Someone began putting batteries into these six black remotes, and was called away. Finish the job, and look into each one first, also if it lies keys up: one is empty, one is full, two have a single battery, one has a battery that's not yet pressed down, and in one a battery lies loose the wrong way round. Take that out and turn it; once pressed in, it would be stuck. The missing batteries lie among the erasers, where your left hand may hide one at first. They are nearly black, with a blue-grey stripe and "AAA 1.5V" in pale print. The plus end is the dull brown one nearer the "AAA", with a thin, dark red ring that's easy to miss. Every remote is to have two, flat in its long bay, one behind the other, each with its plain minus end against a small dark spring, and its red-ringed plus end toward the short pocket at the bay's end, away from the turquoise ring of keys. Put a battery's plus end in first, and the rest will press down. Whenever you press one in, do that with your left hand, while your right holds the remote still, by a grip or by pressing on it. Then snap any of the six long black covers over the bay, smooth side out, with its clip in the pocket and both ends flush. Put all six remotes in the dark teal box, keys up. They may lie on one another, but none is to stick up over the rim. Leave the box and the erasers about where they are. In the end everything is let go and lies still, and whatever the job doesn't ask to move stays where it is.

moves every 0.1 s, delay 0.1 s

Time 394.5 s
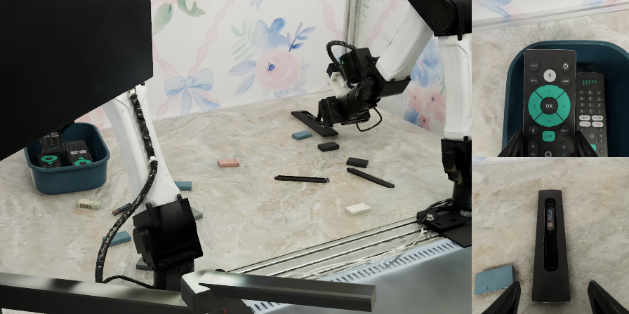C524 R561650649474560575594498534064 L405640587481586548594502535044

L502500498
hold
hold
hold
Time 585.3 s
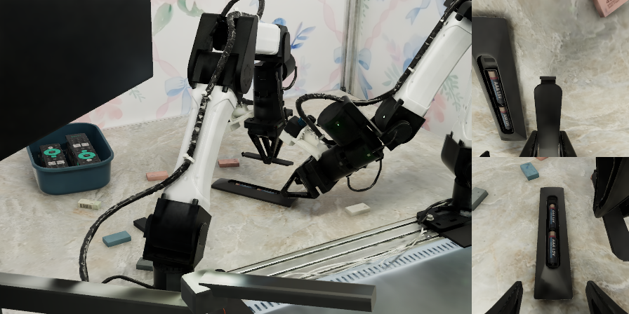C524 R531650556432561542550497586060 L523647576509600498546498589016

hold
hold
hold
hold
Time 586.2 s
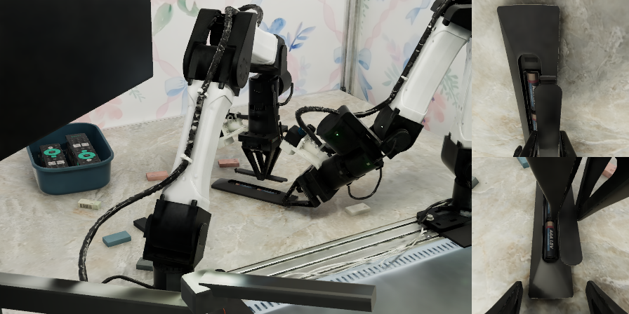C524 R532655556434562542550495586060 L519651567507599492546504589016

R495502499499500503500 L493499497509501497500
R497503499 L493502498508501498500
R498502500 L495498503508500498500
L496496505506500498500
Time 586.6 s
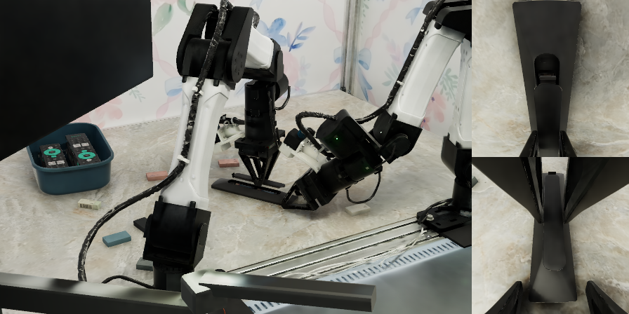C524 R531656556433561542551496586060 L518654563508600495547500589016

L497495507505500498500
L496495506504500498500
L496498504503500499500
L495501503
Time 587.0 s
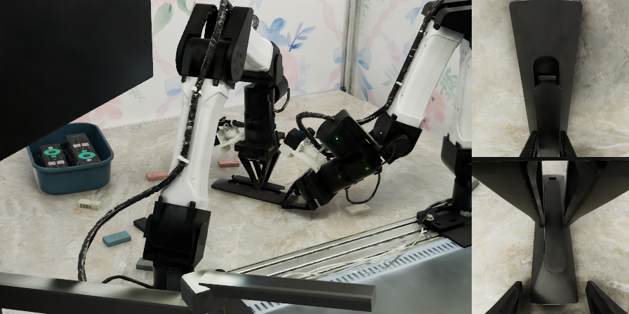C524 R530656556432560542551497586060 L518654563508600497546499589016

L495502502501500499500
L495503501
L495503501
L495503501
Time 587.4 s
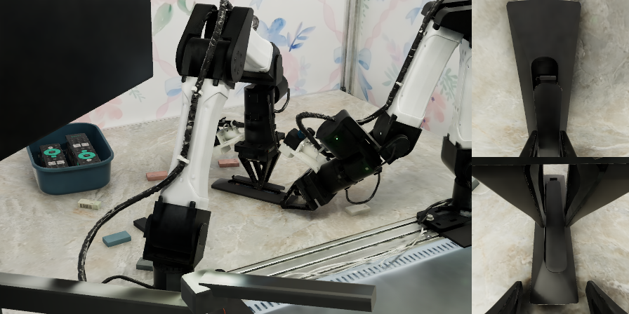C524 R530656556432560542551497586060 L518655563509600498546498589016

L495503500
R500501499500499500472 L495503500
R500501499500499500472 L494503500
R500501499500499500485 L496501501
R500500499500499500491 L498499502
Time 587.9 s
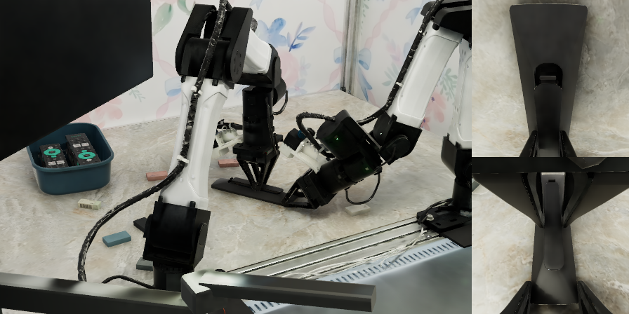C524 R530656556432560542551497586043 L517656563509600497546499589016

R500500499500500500491 L500498501
R500500499500500500490 L499498501
L499498501
L499498501
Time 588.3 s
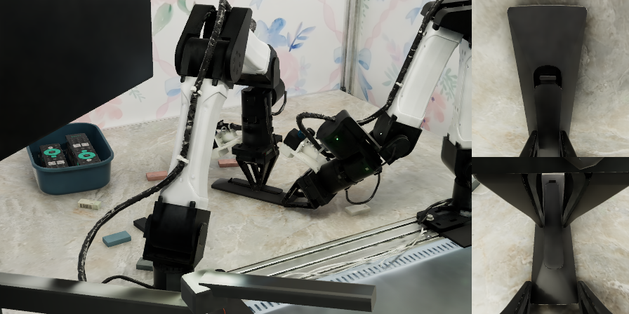C524 R530656556432560542551497586043 L517656563509600497547498588016

L499498501
L499498501
L499498501
L499498501
L499498501
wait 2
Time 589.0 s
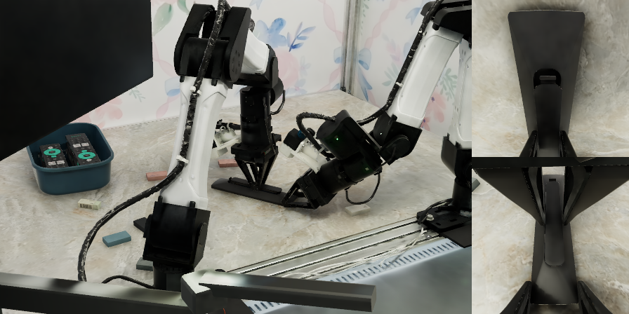C524 R530656556432560542551497586043 L517656564509600498546497589016

L502499499
L502499498
L502499499
L502499499
L501499499499501501514
L501499499499500501514
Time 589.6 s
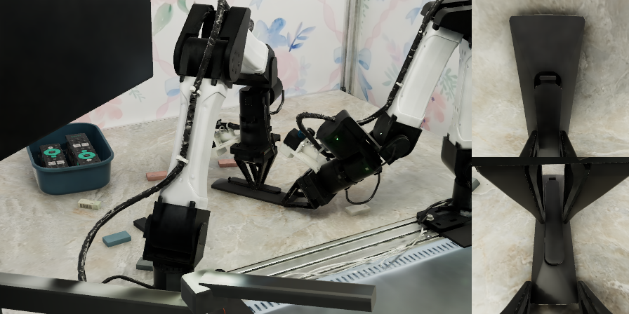C524 R530656556432560542551497586043 L516656564509600498546497589018

L500499499499500501510
hold
hold
L502499501
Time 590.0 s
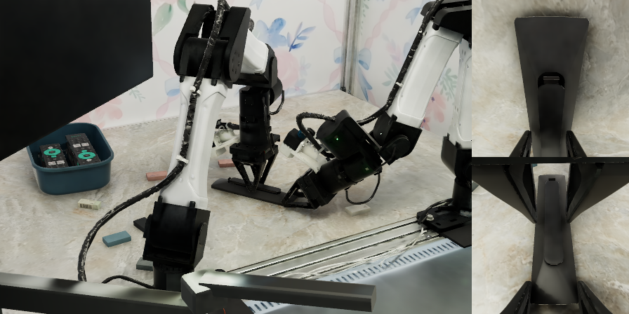C524 R530656556432560542551497586043 L516656564508600497546498589029

L502494502502500499500
L502489503504500499500
L502487502504500498500
L502485503505500498500
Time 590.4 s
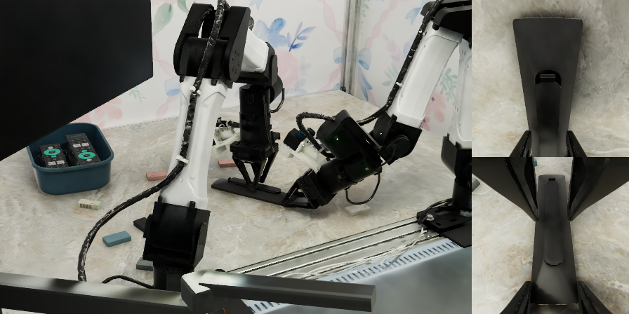C524 R530656556432560542551497586043 L516654564509600499546497589029

L502489502503500498500
L502494501
L502498500
L502498500
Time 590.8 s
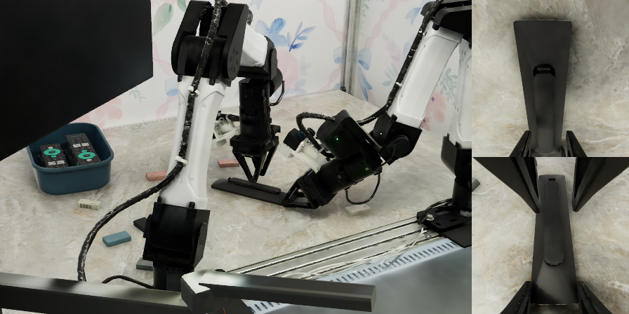C524 R530656556432560542551497586043 L516651565510600501546494589029

L502498500
L502498500
L502498500
L502498500
L502498500
L502499500
L501499500
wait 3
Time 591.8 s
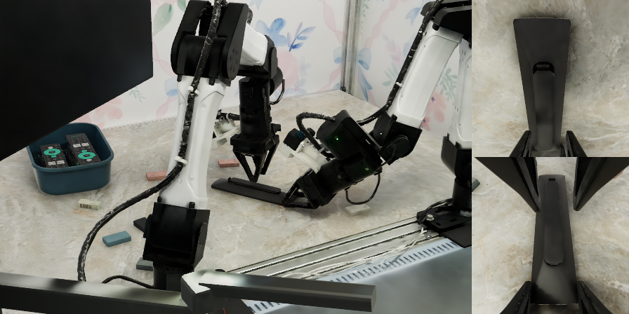C524 R530656556432560542551497586043 L517651565510599502546494589029

L495501503501500501500
L491500505
L483500509501500503500
L476499512501500504500
L471502515501500505471
L469507514500500506471
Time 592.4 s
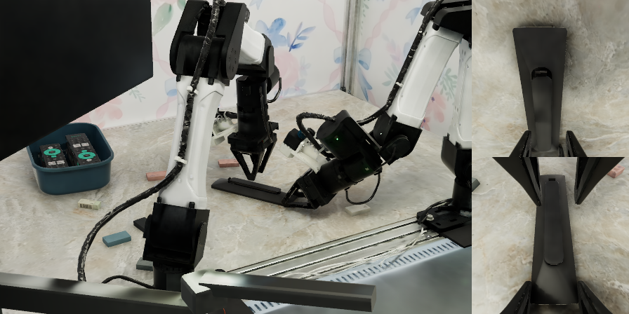C524 R530656556432560542551497586043 L514650566510599503546492588021

L476516507497501507488
L484523501495501506500
L489527498493501506500
L490528496493501505500
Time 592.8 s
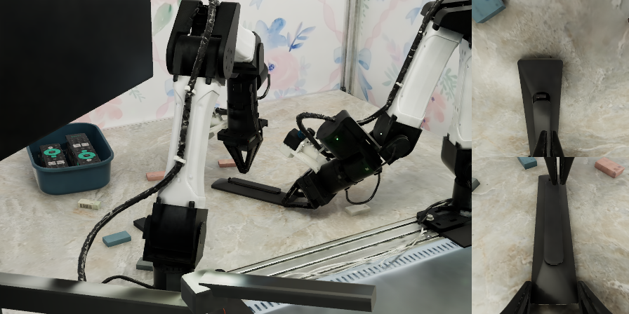C524 R530656556432560542551497586043 L510651569508600504546493589000

L490536493492501505500
L489543490491500505500
L488551485489500505500
L487555481487500506500
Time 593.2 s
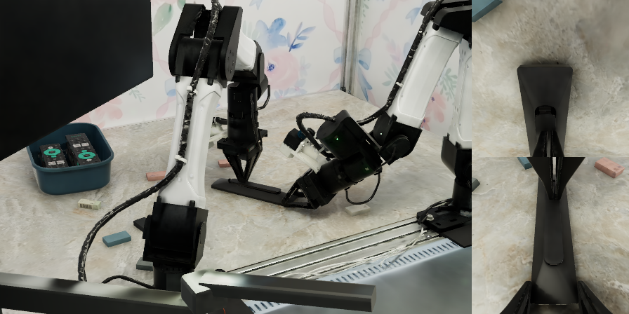C524 R530656556432560542551497586043 L509656568507600501546496589000

L487552481488500506500
L487551481488500506500
L488539485490500505500
L489527490492500505500
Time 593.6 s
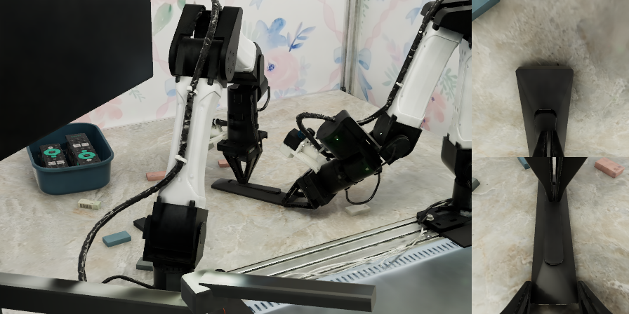C524 R530656556432560542551497586043 L509656568507600501546496589000

L490515494494500504500
L492503500497500503500
L492504500497500503500
L492505500497500503500
L491508499497500503500
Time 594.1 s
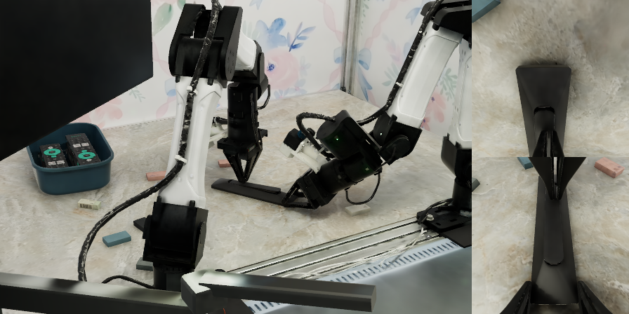C524 R530656556432560542551497586043 L509655568507600501546496589000

L491509498497500503500
L492509498497500503500
L494508499498500503500
L497505499
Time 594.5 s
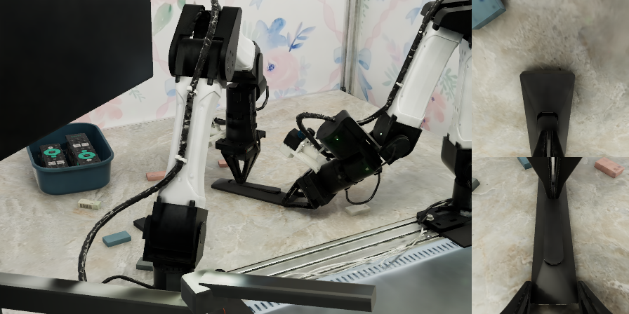C524 R530656556432560542551497586043 L508656568505600500546498589000

L497504499
L498504499
L498504499
L498504499
L498504499
L498504499
L499504499
L499504499
L499504499
L498503499
L499504499
L499504499
L499491502502500500500
L499479504506500499500
L499480504506500499500
L499480504505500499500
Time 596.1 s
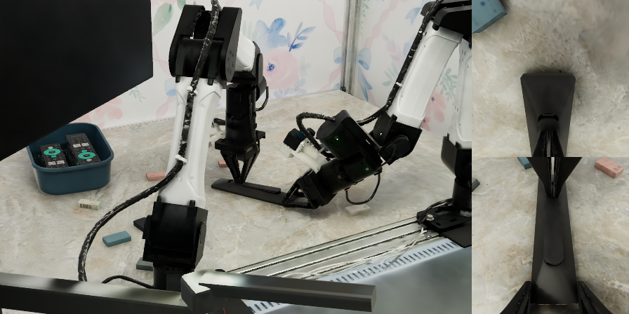C524 R530656556432560542551497586043 L507656568504600500547498588000

L511480498502500493500
L523480491498500486500
L536480485495500480500
L545479481492500475500
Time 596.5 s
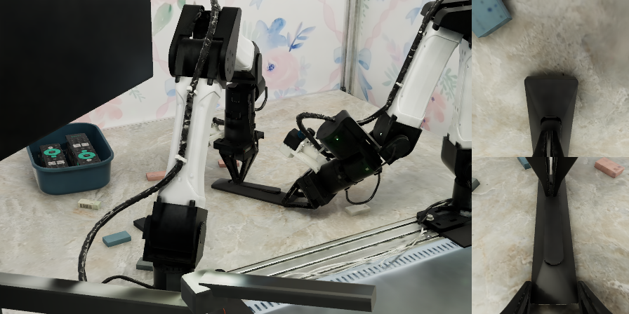C524 R530656556432560542551497586043 L508656567506600498546499589000

L551482478490501473500
L553486477490500472500
L543487483493500478500
L533487487495500484500
